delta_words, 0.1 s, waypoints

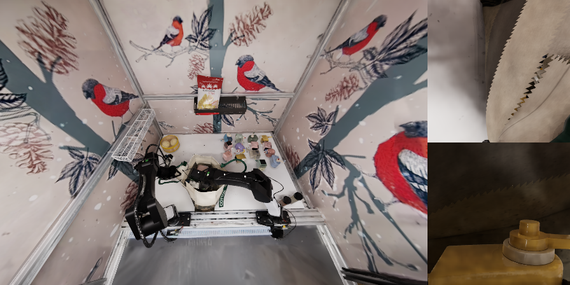R -90 809 273, -29 96 3, 14 1 99, 84. L -227 710 337, 53 81 26, 84 -54 -3, 10. Camera 884, 0 76 65, 100 0 0

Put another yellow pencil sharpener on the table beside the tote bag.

R right 10 up 80 away 10 tipaway 0 close 40 L tipaway 0 close 5
